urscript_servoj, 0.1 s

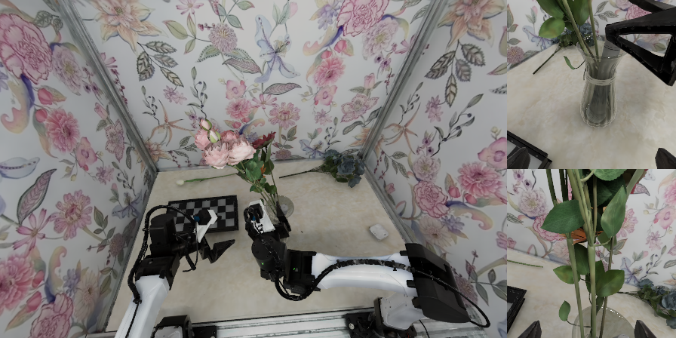R joints 73 94 63 20 74 -10, 275 24 285, 100 -4 -4, -2 -94 34, 70. L joints 0 53 34 -12 59 27, 250 161 221, 44 -86 -27, -89 -46 1, 95. Camera -78 71 832, 69 -2 -72, -7 -100 -3
servoj([1.2658, 1.6455, 1.1075, 0.3437, 1.2882, -0.1687]) # right
rq_move(66) # right
servoj([0.0074, 0.9331, 0.5935, -0.2094, 1.0316, 0.4712]) # left
rq_move(0) # left

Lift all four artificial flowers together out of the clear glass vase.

servoj([1.2458, 1.6765, 1.0732, 0.5295, 1.2800, -0.2876]) # right
rq_move(65) # right
